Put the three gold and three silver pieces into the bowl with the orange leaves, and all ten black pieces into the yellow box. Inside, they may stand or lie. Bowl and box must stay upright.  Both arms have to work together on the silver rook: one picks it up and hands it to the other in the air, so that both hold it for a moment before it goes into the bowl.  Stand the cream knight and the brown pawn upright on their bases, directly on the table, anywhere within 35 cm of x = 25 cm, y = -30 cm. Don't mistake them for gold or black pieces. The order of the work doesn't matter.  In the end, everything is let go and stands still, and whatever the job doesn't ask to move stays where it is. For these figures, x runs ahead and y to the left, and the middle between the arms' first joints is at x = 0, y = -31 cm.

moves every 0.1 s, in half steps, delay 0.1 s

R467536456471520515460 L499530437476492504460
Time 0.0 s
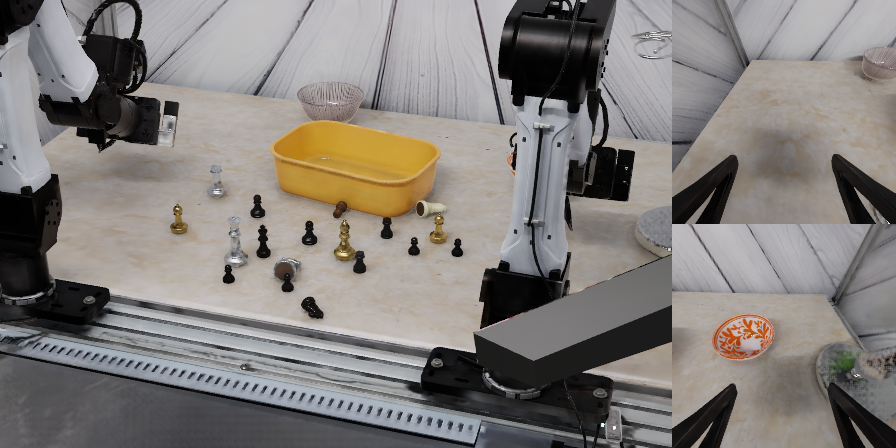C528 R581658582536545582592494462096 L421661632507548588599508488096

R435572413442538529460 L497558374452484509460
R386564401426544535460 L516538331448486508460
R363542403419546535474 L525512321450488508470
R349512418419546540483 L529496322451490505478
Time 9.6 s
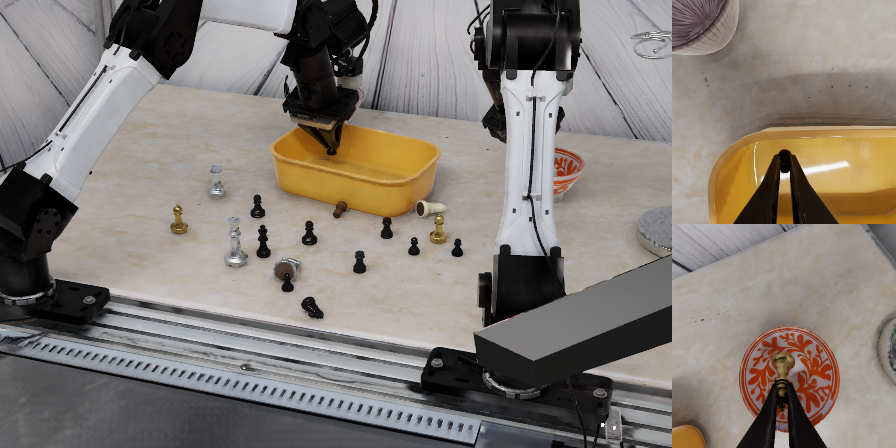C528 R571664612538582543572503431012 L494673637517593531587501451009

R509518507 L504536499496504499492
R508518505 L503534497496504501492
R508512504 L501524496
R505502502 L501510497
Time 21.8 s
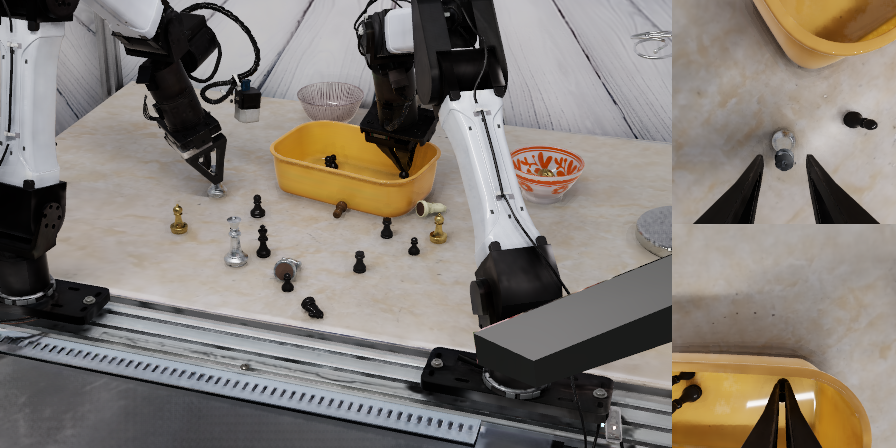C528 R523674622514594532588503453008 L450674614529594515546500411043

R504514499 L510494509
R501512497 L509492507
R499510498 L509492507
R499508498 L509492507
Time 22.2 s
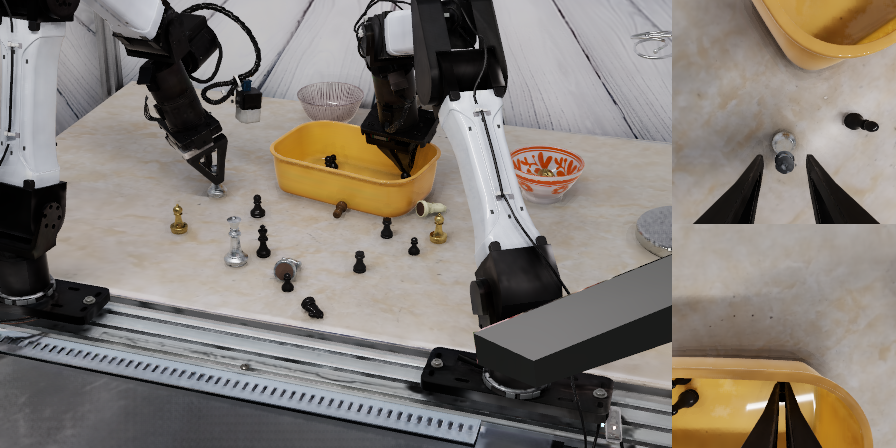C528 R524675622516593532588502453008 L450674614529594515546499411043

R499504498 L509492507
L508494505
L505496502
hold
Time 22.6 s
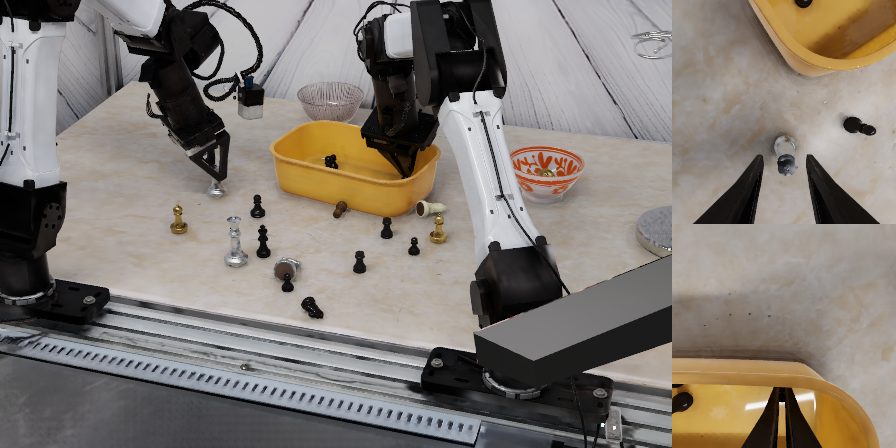C528 R524676622516594532588501453008 L451673615530594516546500411043

hold
hold
hold
R500498500497500499515 L497500499501500502460
R500498500497500499515 L497502499501500502460
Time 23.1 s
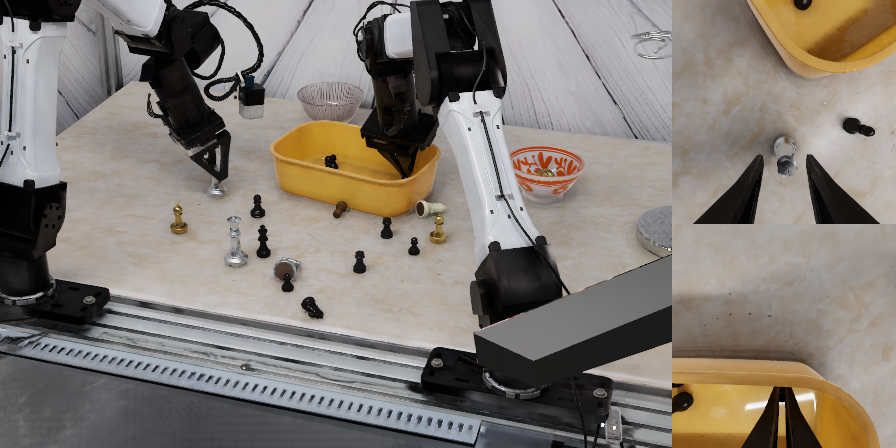C528 R524676622516594532588501453009 L451673615531594515545500411033

R498498501499500498512 L497502499498500501477
R499496503 L497502499500500500484
R497448520510494498500 L497502499501500502484
R495400538520488497500 L497502499501500502484
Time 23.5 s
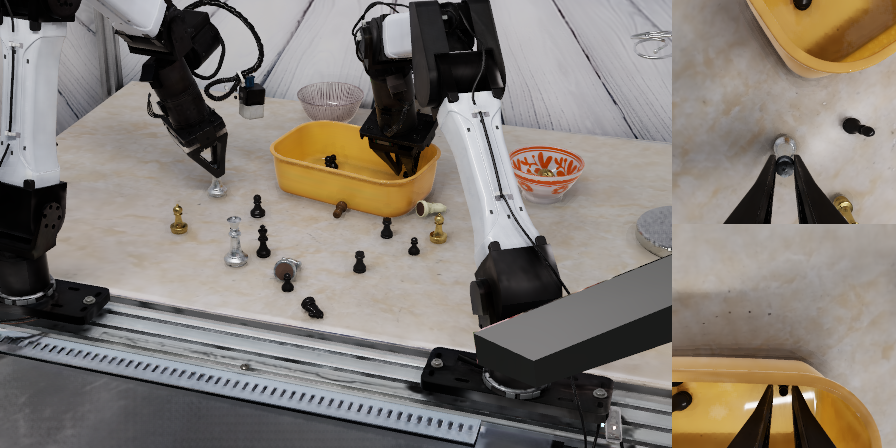C528 R523675622516594531588500453021 L451673615531594515545500411017

R484354540542470493500 L526458495505514492490
R477328530560454489500 L554414491510526481490
R474340475570436488531 L596398465516554462490
R472342453583422487531 L628396441521576446490
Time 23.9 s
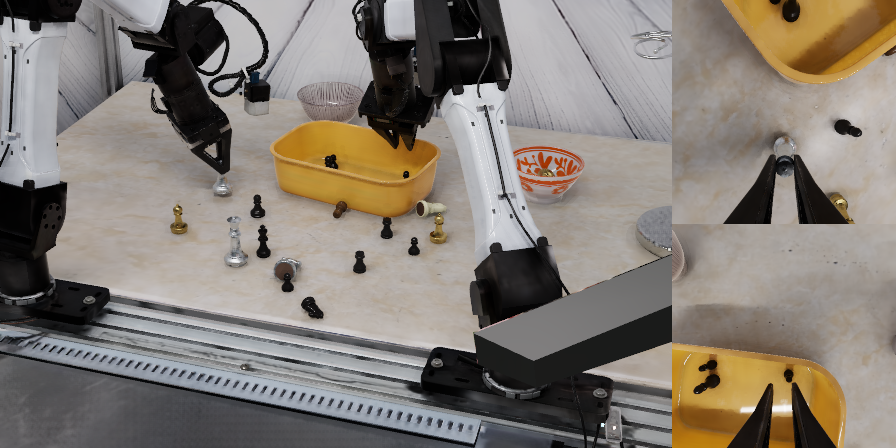C528 R522663622514589544594502465028 L455670614535593514539499408017

R474368435590414491517 L630422417514592438490
R470388441596408495500 L622446407506600434490
R466402442601402502500 L605460403493600432490
R466404436603400508500 L596466402483600430490
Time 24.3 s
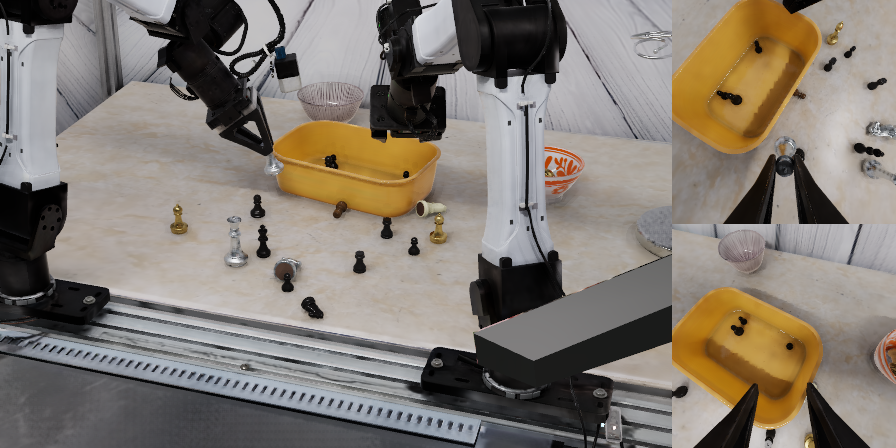C528 R520655601490570571599503510052 L475659602563577493492498400017

R472404427603402514500 L595458402471596430490
R469400413602400518500 L589448398460592431490
R477430406582416521500 L603442414460582436490
R488460400563430522500 L613442430461572440490
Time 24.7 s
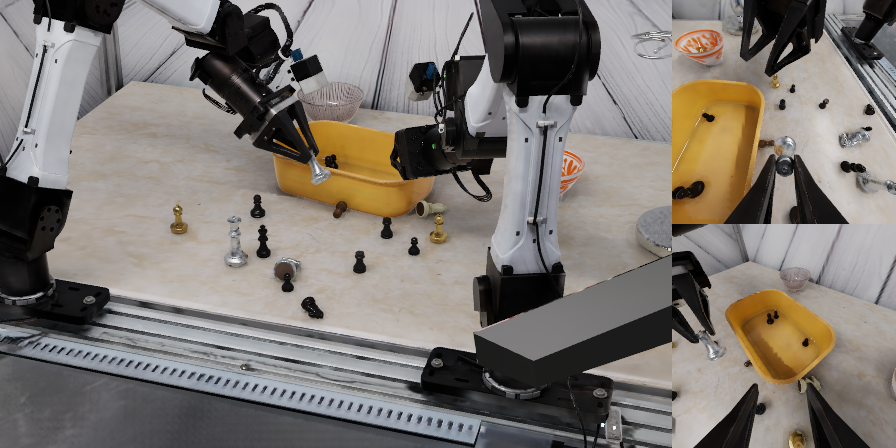C528 R523656588460546579590504543052 L490657594571557457452495413017

R472468421547446517500 L601450449470554453490
R455472446534458511500 L579458461477538466490
R456466471528470507500 L533464467481520481490
R468464482525478504500 L506466475482508492490
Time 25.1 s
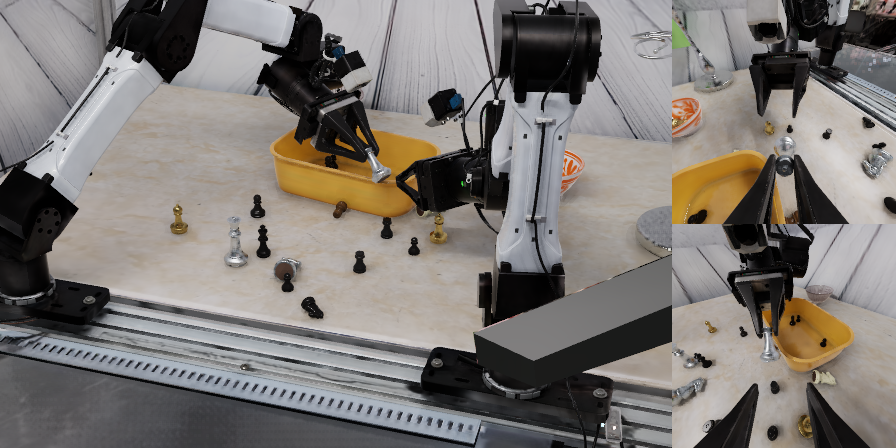C528 R522657578442531575580506560052 L509654588564537433427504432017

R483470487520486501500 L487476481483500500490
R487478488515488501500 L490482489485498501490
R489482487511490500500 L491484493487498500490
R489484487511490500500 L491484493487498500490
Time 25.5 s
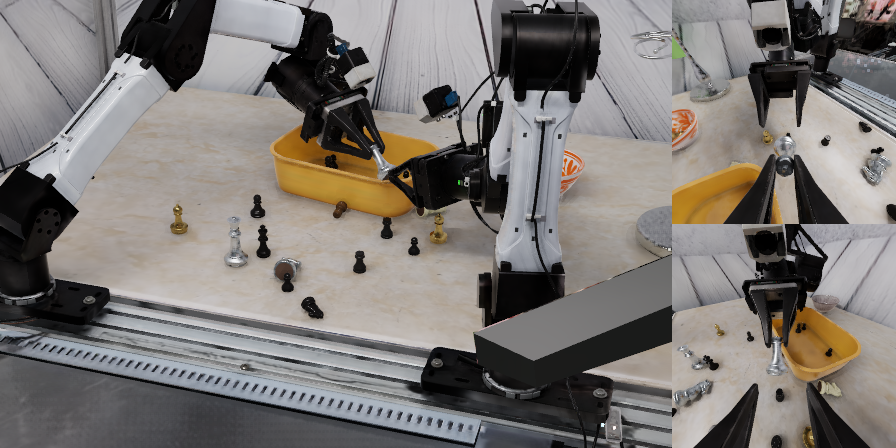C528 R520655578438527574577503563052 L510653586563535430425503434017

R492486490509492501500 L494486494489498500490
R495488493508496499500 L495490498494498500490
R499490496 L497494499
R502494499
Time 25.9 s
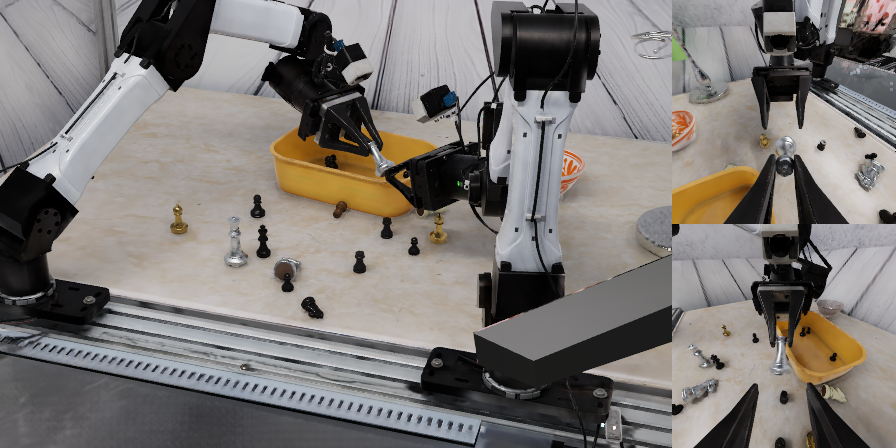C528 R518653576435524572575501566052 L509651586563531429425500434017

R501494502
R501494502
R503496501
hold
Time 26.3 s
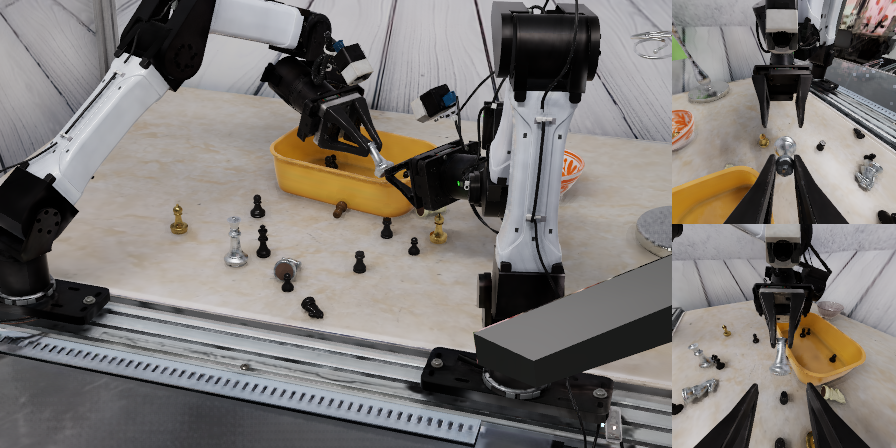C528 R518653576435523573575500567052 L509651585563531429425499433017

hold
hold
hold
hold
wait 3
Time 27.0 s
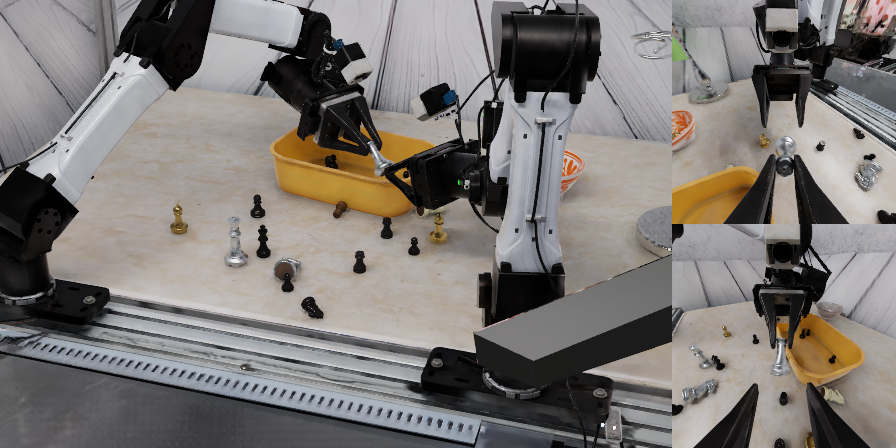C528 R518652576435523573575500567052 L509651585563531429425500433017

hold
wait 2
R486506515
R472508529501502502500
R464512536
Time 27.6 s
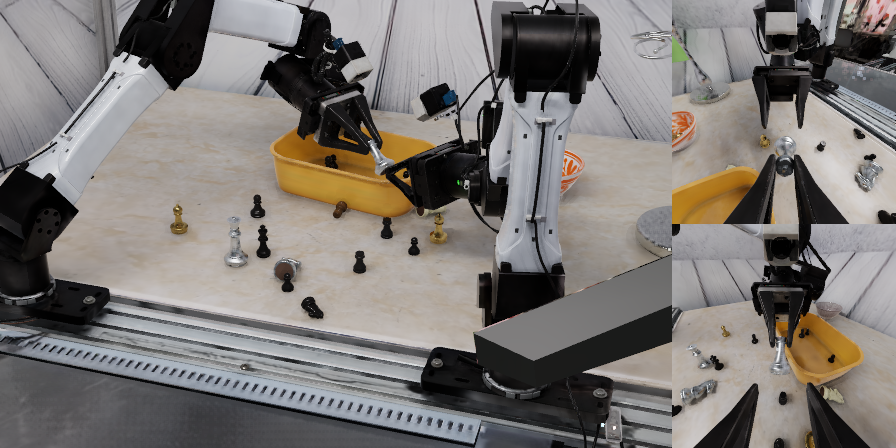C528 R518653577436524573575500566052 L509650586563531429425500433017

R466508542
R476500539503502503500
R479494535
R486494526
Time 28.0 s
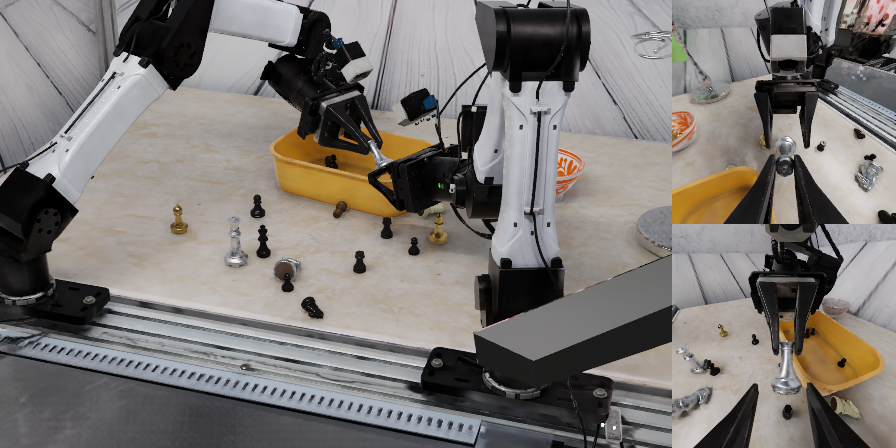C528 R512656581435525572574500567052 L509650586563531429425500433017

R492496518
R496494512
R496494512
R495494510
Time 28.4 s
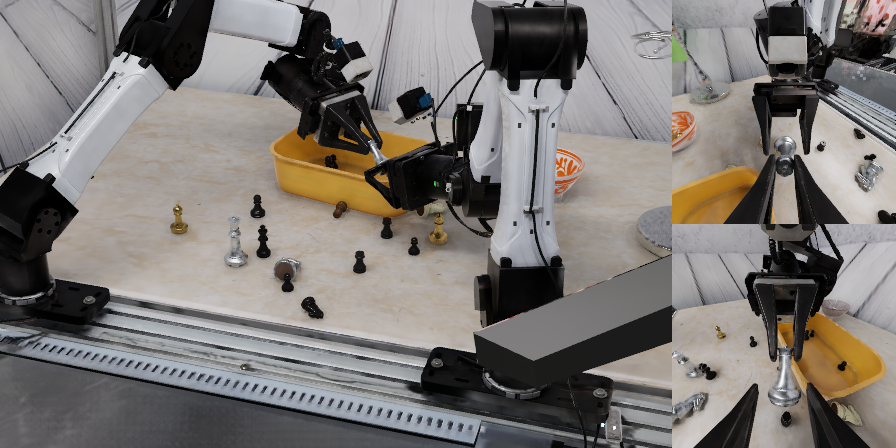C528 R512656582436525572575500566052 L509650586563531429425500433017

R495494510
R495494508
R496496506
R497498503
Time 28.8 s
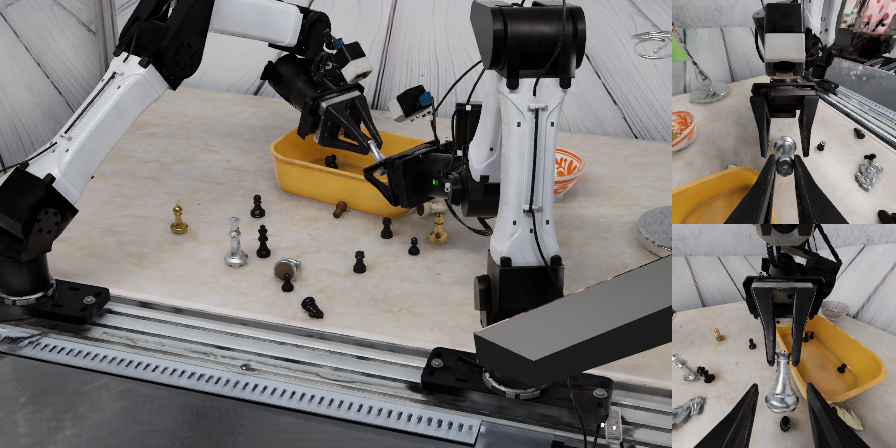C528 R511656583435523573575500566052 L509651586563531429425500433017

hold
R500502500500500500460
R500500500500500500460
R500502500499500498466
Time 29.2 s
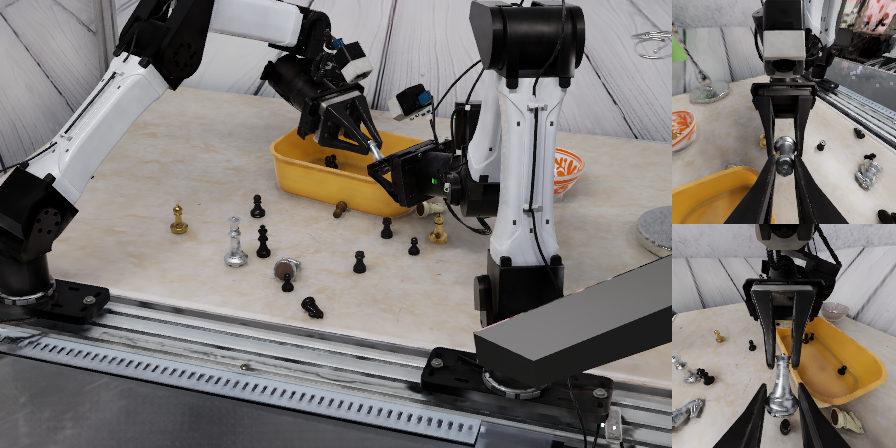C528 R511655583435523573575501566029 L509651586563531429425500433017

R500500500499500498472
R500500500499500498472
R499500498499500498472
hold
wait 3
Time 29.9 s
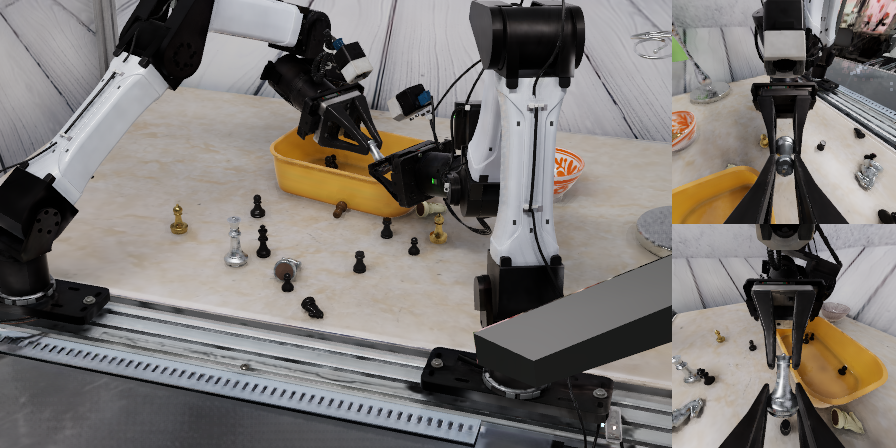C528 R511655583435523573575501566029 L509651586563531429425500433017

hold
hold
L500502500499500498526
L500502500499500498526
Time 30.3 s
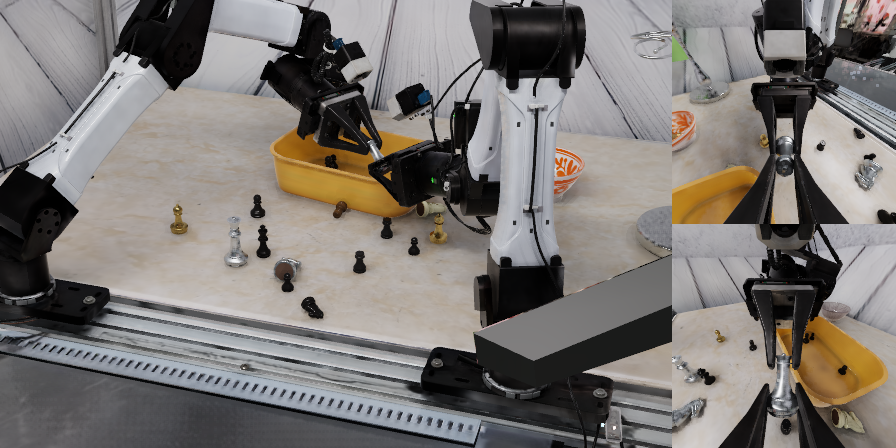C528 R511655583435524573575501566029 L509651586563531429425500433020

L500502500499500498522
R503498501
R503496501
R503496501
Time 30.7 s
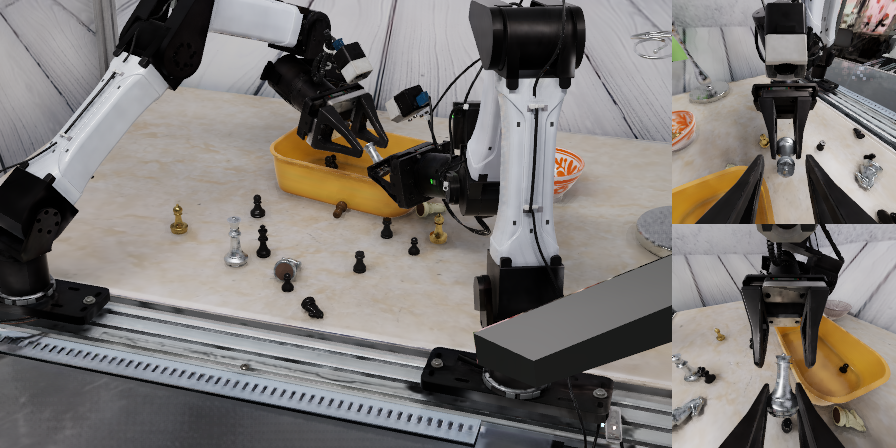C528 R511656583436525572575501566029 L509651586563531429425500433042

R503496501
R503496501
R503496501
hold
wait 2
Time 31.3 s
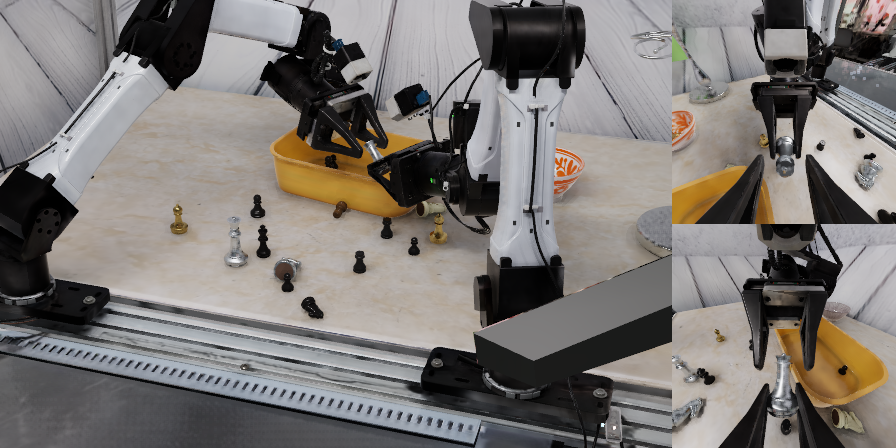C528 R511655583436524573575500566029 L509651585563531429425500434042

hold
hold
hold
hold
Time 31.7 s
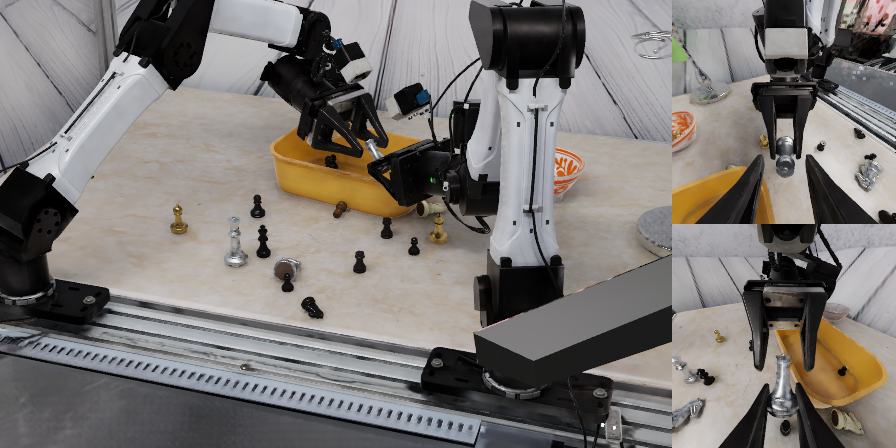C528 R511655583436523573575500566029 L509651586563531429425500433042

hold
R541536490478510491490 L514510544516492498500
R580570480455520482490 L527520586534486494500
R625562500440540470490 L530526559535468515500
R643544521434554464490 L526534514531452538500
R639536537424562466490 L517538464527434563495
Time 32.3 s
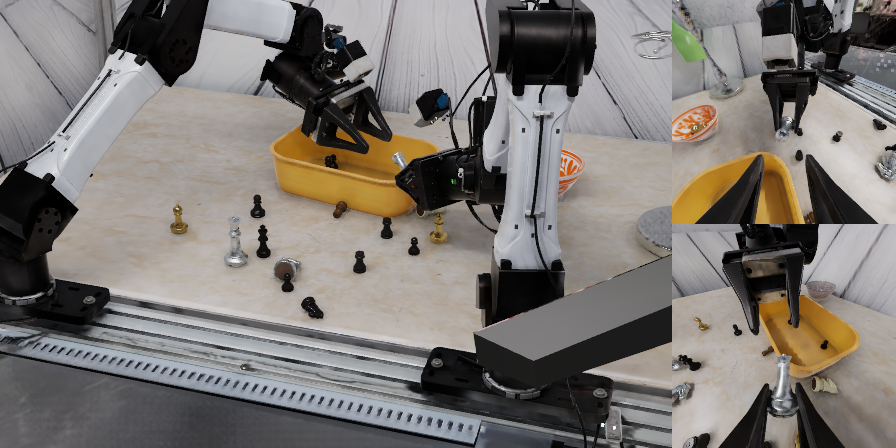C528 R523660584448539576583503556029 L509654591568538437431504428042

R636546534412570468490 L534514460541424568495
R626560514399572473490 L539514473546418575500
R624568496390574478490 L530534489543410584500
R623558500395574485490 L535550496538410582500
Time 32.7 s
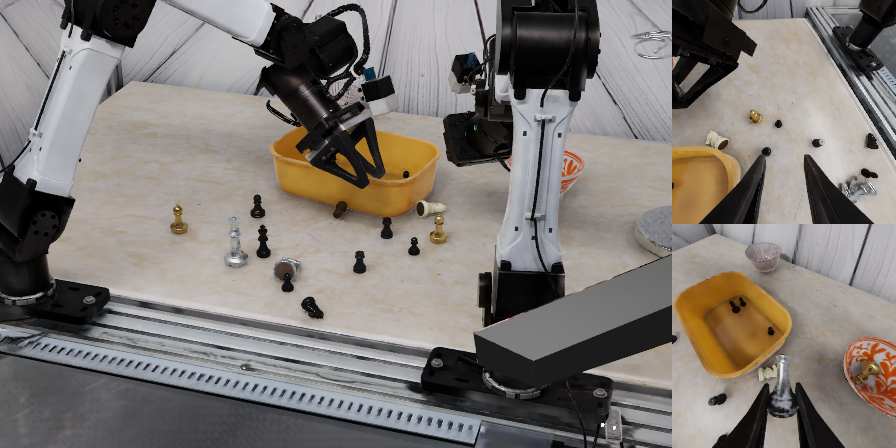C528 R542657597479567571596502527029 L510659576560569460452492413038

R625542506400574489490 L535558492535414579500
R619532517418566496490 L549556495532432559500
R609528518432558499490 L555568499526446544500
R587534511446544503490 L527582511519462529500
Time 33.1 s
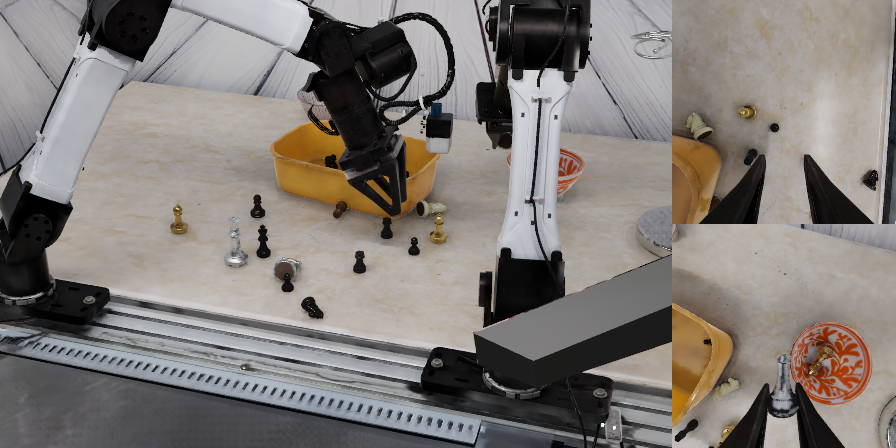C528 R560658610501589546600502494029 L518665567540591486480494402038

R570538511457534505490 L509582524513472519500
R543544502470522505490 L505558530511480507500
R529544498478514504490 L510542528511486500500
R514544485482508502490 L516536526510490498500
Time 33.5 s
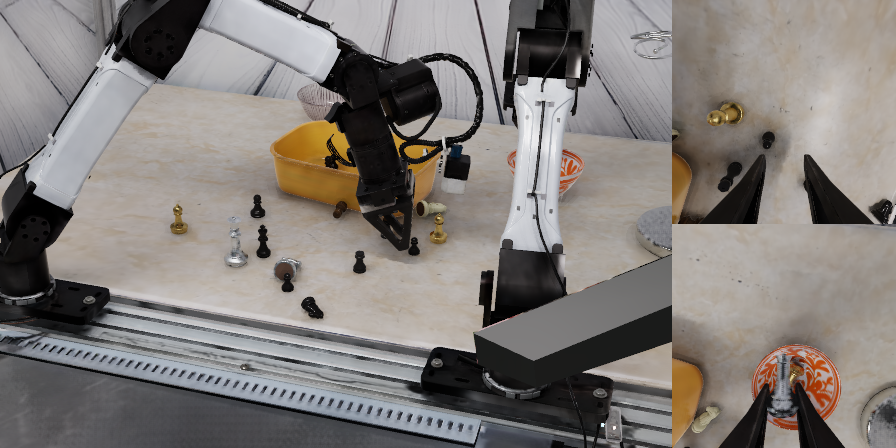C528 R571662617506594534598501479029 L519676565531595492490495401038

R507538485486506503490 L518534526510492498500
R506536481486504503490 L524522525511492496500
R505538479485504501490 L529508528512492493500
R505536479486504503490 L529500528512492493500
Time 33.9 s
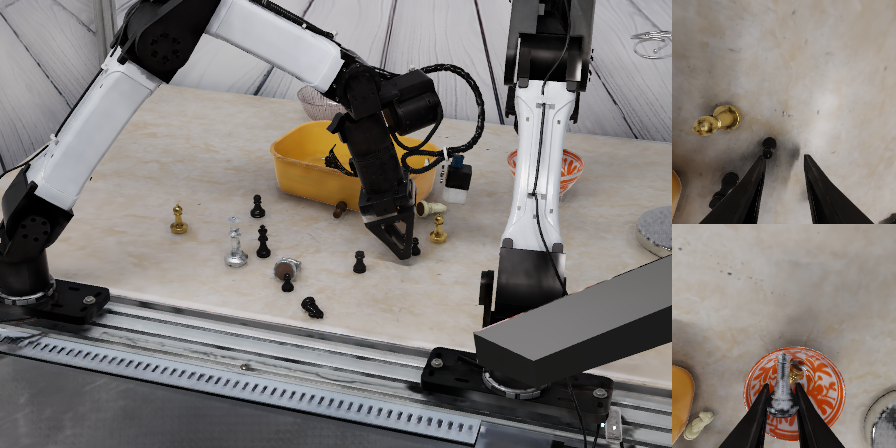C528 R572665617506595531598501478029 L520680566531595492490495401038

R503534480488504502490 L527498527512492493500
R503530480488504502490 L526500525511492494500
R501528480488504502490 L523500523511492494500
R503522484490504502490 L521500524511492496500
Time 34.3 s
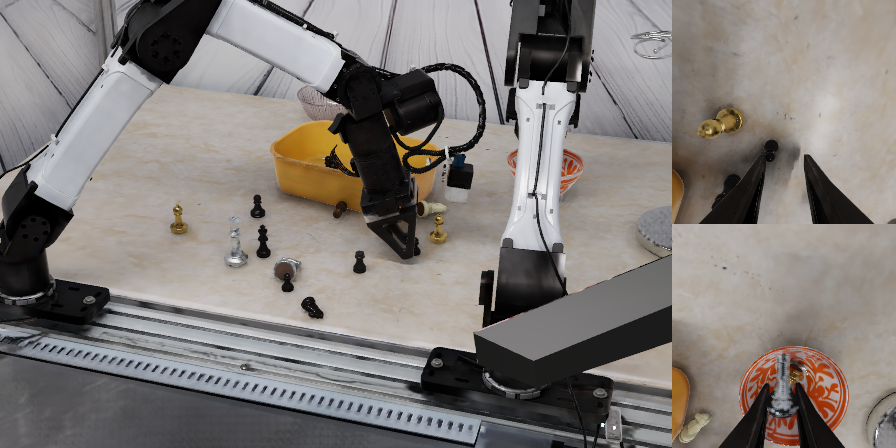C528 R572667617506595530598501478029 L520679566531595493491495401038

R503522484490504502490 L521500524511492496500
R503522484490504502490 L518500521509494497500
R501516485492504501490 L513500512508496497500
R500508489494502500490 L506500506
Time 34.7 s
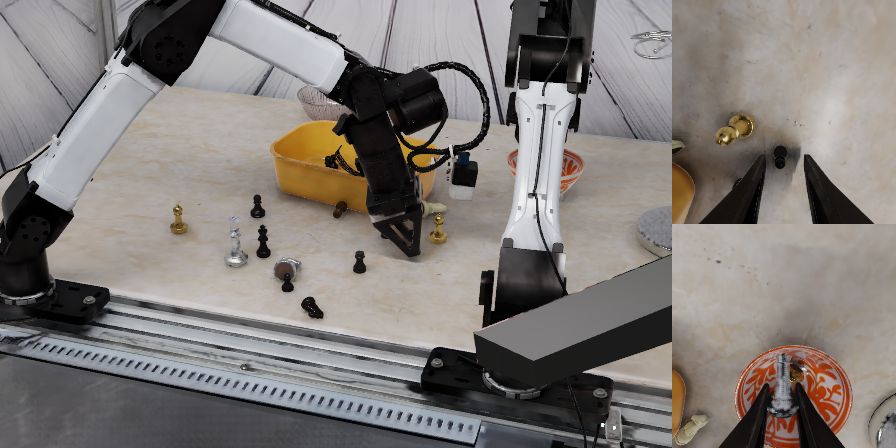C528 R573669616505596527597501477029 L522680569533594497493499400038

R500502494
hold
hold
hold
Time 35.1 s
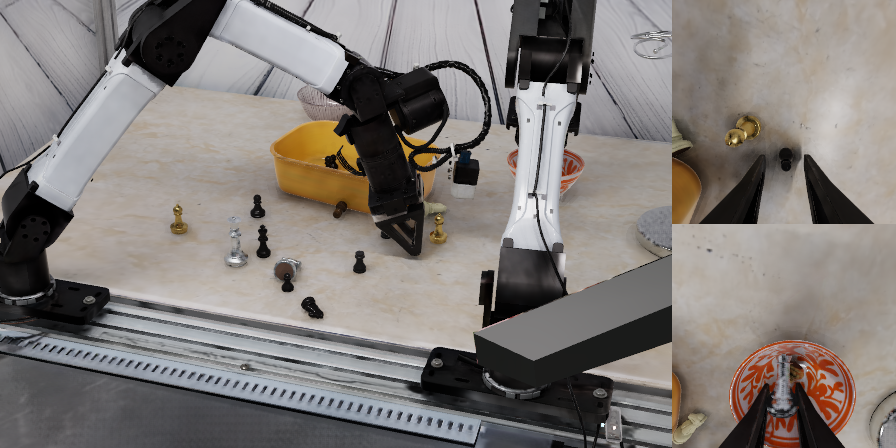C528 R573670614506597525597501476029 L523680570533594499494501400038

hold
hold
R501498502502500499514 L499500498497500499462
R501498502502500499512 L499500498498500501462
R499498503502500499511 L499500498498500501484
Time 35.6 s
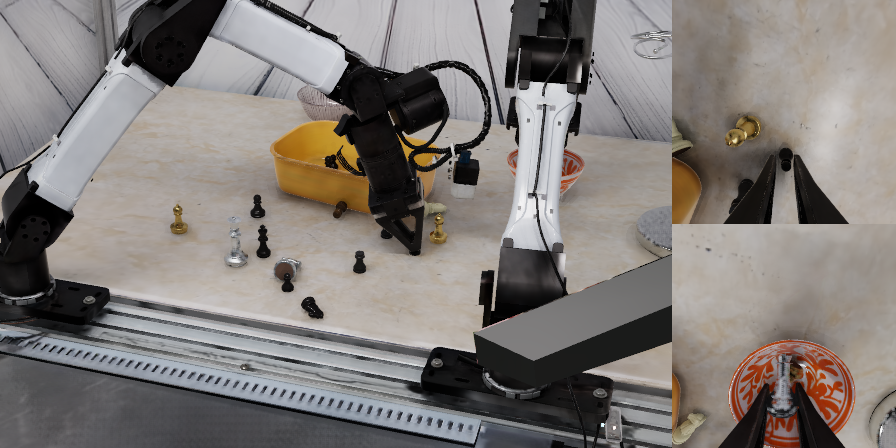C528 R573670614506597525597500476035 L523680570533594499494501400013

L501500496498502501492
L499502496498500501492
L497502497498500501492
L478464493495498508492
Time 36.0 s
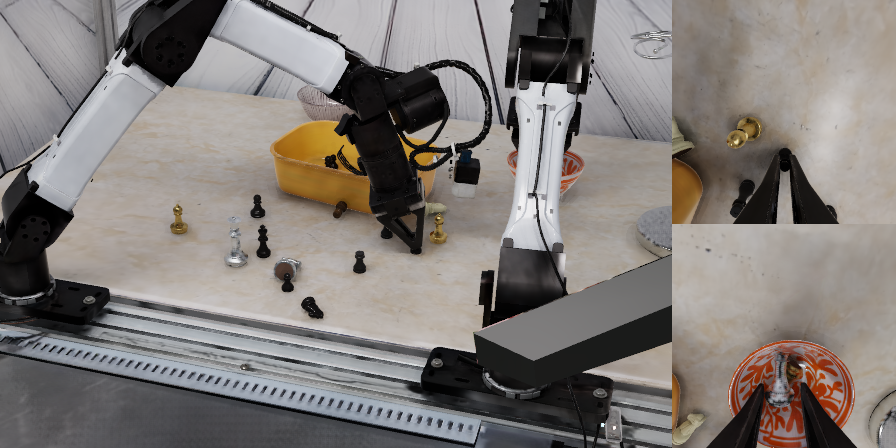C528 R573670614506597525597500476040 L523679570534594499494501400009

L461428491493498515492
R495458487500498500500 L475376507496492508492
R491416476500494500500 L490336525501488496492
R482398449502492499500 L490350572505474490492
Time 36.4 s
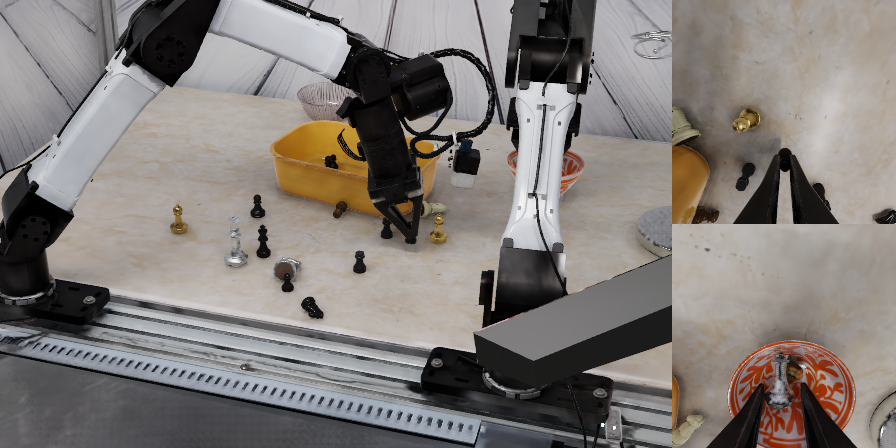C528 R573670614506597524597500476040 L522672570529596497495498400009

R476380432508490499500 L480384609507462489492
R453406394502492499500 L451452647504446494492
R432448365491494503500 L433502669503434501492
R393488368482490504500 L424530672501430504492
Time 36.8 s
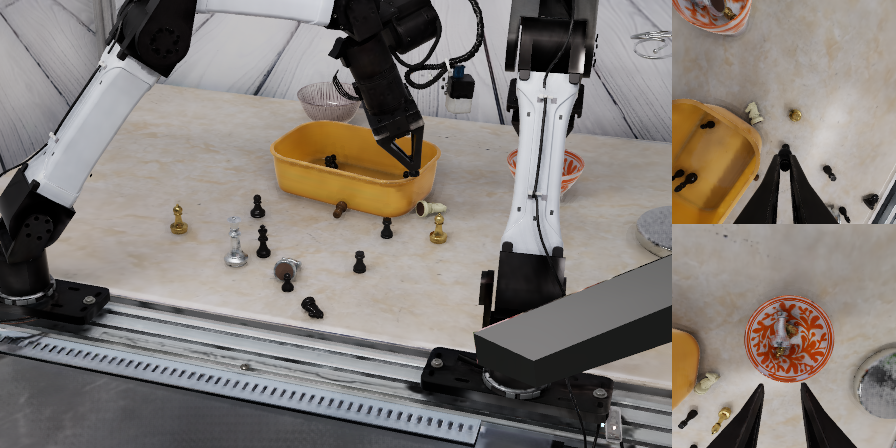C528 R568657597505597522597500478040 L520657590536593507519500402009

R364504387480486503500 L426546671500428506492
R343510423486482503500 L436554665501434504492
R337510442492482503500 L448550663503440501492
R372532452492488503500 L463542641507454495492
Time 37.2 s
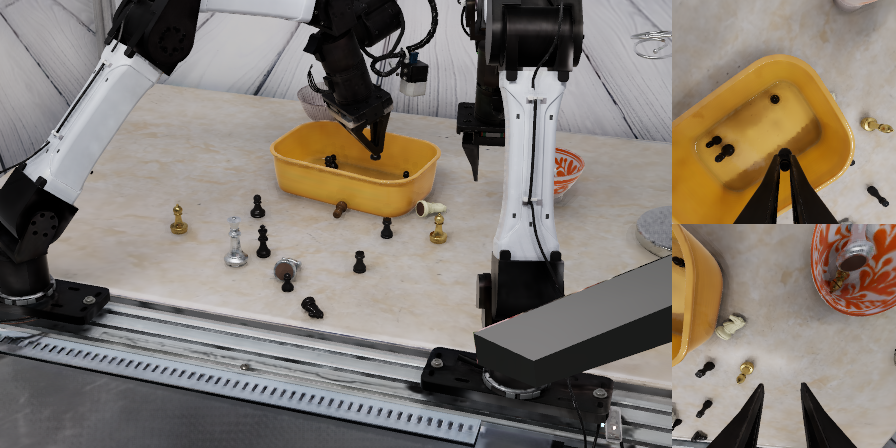C528 R547661583502599512599500488040 L509664614529594515549499413009

R410550458492492501500 L476536623510466492492
R461552474 L483540576507480495492
R492548490498502501500 L491542546506490498492
R501540502 L494538519503496501492
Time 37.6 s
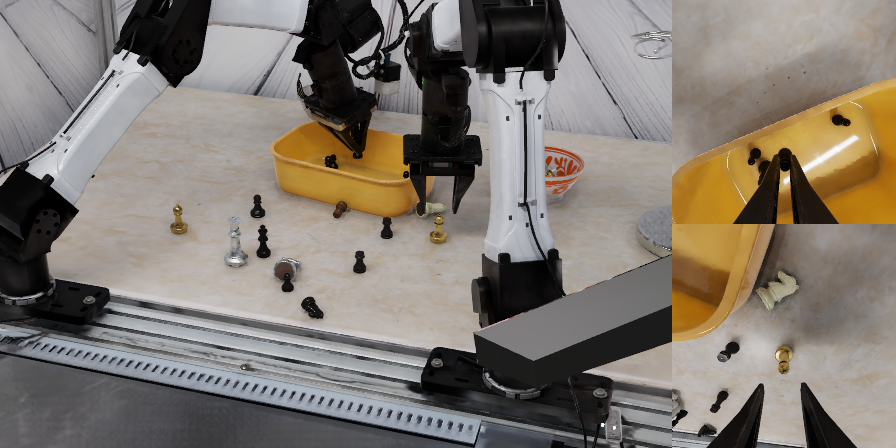C528 R532670575501600506600500494040 L504673632528594521564498423009

R501536504 L493536505501498504492
R501532502 L492530501
R503528501 L491526499
R500514513 L492518501
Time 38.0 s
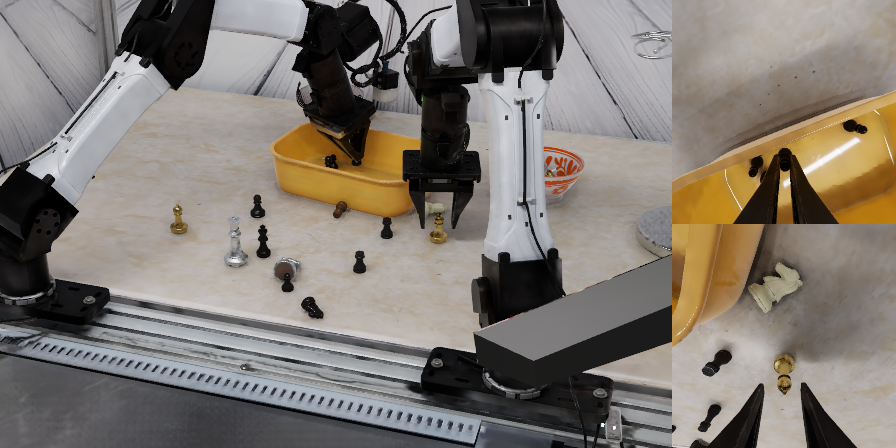C528 R532675576501600507600500494040 L504675632528594521564498423009

R500502519503500501500 L492514503
R500496517 L492514501
R500490517 L492512501
R499490515 L494510500
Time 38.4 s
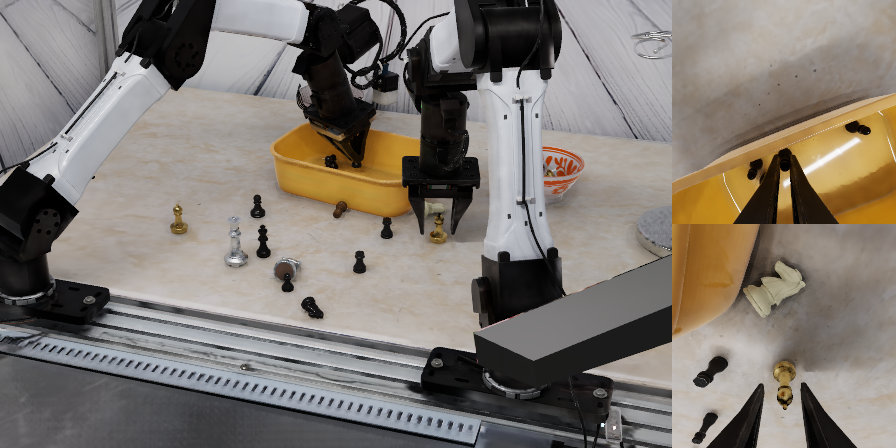C528 R531677576501600507600500494040 L504676632528594521564499423009

R500490513 L495504504
R500490511 L499500504
R500490511
R501494508
